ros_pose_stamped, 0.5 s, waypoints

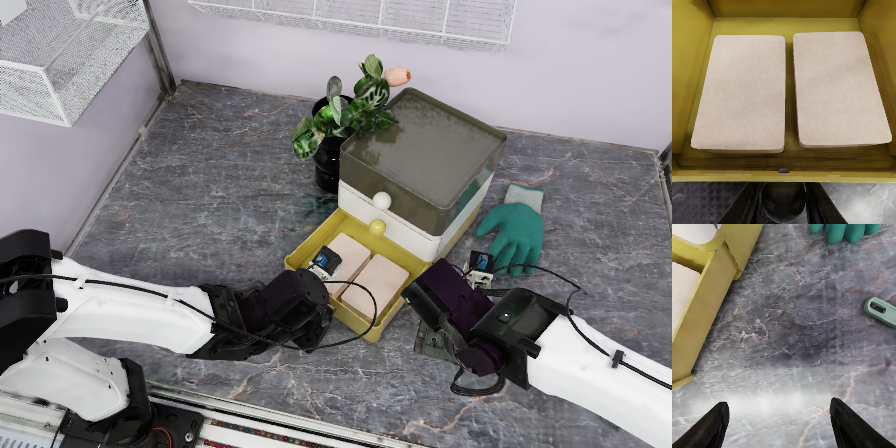R 197 -141 100, 45 -2 -89, -4 -100 0, 70. L 228 71 41, 63 -32 -71, -45 -89 0, 29. Camera -114 -21 765, 57 12 -81, 21 -98 1
right_pose: {position: {x: 0.1968, y: -0.1405, z: 0.1000}, orientation: {x: 0.972, y: -0.021, z: 0.233, w: 0.006}}
right_gripper: {position: 0.0703}
left_pose: {position: {x: 0.2280, y: 0.0715, z: 0.0415}, orientation: {x: 0.899, y: -0.217, z: 0.370, w: 0.087}}
left_gripper: {position: 0.0289}

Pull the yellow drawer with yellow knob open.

right_pose: {position: {x: 0.1982, y: -0.1450, z: 0.0999}, orientation: {x: 0.971, y: -0.029, z: 0.236, w: 0.011}}
right_gripper: {position: 0.0704}
left_pose: {position: {x: 0.2189, y: 0.0767, z: 0.0408}, orientation: {x: 0.908, y: -0.216, z: 0.350, w: 0.080}}
left_gripper: {position: 0.0000}
